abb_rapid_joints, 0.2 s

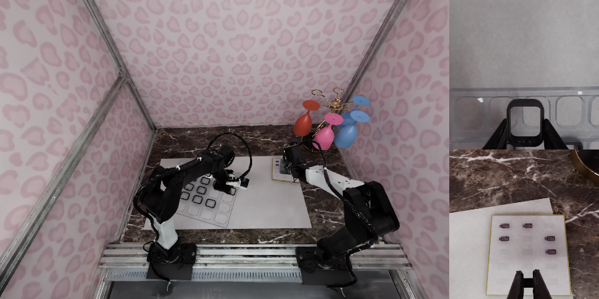R joints 19 92 53 -16 15 20, 389 -218 86, 60 -7 -80, -11 -99 0, 12. L joints -33 105 74 -52 19 72, 267 66 71, -10 -32 -94, -96 28 1, 37. Camera -117 36 887, 60 6 -79, 4 -100 -5
T_ROB_R: MoveAbsJ [18.5,92.1,53.3,-15.9,14.8,20.5], vmax, fine, tool0;
T_ROB_R: g_MoveTo 12.2;
T_ROB_L: MoveAbsJ [-32.8,104.9,73.6,-52.4,18.6,72.1], vmax, fine, tool0;
T_ROB_L: g_MoveTo 36.7;

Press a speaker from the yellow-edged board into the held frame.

T_ROB_R: MoveAbsJ [17.2,89.9,59.3,-30.5,10.2,22.4], vmax, fine, tool0;
T_ROB_R: g_MoveTo 0.0;
T_ROB_L: MoveAbsJ [-38.7,109.1,79.4,-50.4,17.3,62.3], vmax, fine, tool0;
T_ROB_L: g_MoveTo 0.0;
